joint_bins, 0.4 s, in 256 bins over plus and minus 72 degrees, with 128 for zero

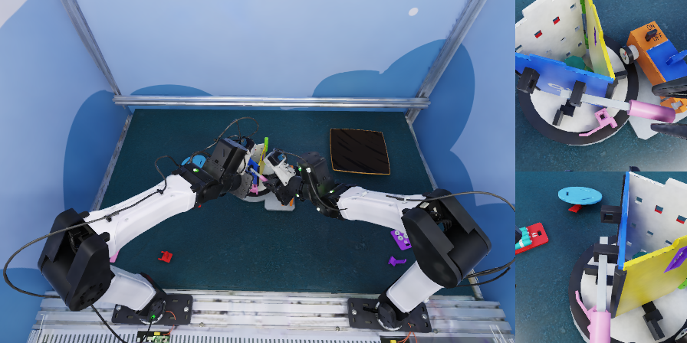R joints 39 95 48 14 -15 -8, 337 5 129, 49 70 -52, 81 -59 -2, 23. L joints -38 83 60 -26 -6 -8, 322 77 167, 57 -32 -76, -47 -88 2, 28. Camera -123 27 847, 57 2 -82, 2 -100 0

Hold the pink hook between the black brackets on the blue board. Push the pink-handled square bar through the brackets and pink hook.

127 120 124 124 127 127 64 128 128 128 128 128 128 77
